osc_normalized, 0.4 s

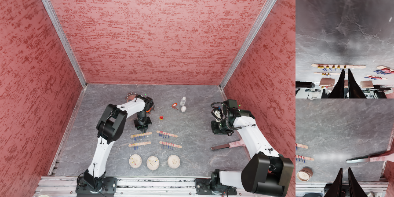R 255 -336 136, 21 0 -98, 0 -100 0, 13. L 302 73 26, -28 -8 -96, 27 -96 0, 7. Camera -124 56 882, 63 -1 -77, 1 -100 1

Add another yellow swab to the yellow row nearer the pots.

[0.000, 0.000, 0.000, 0.000, 0.000, 0.000, 0.70, -0.142, -0.056, 0.177, 0.049, -0.222, -0.311, 0.70]
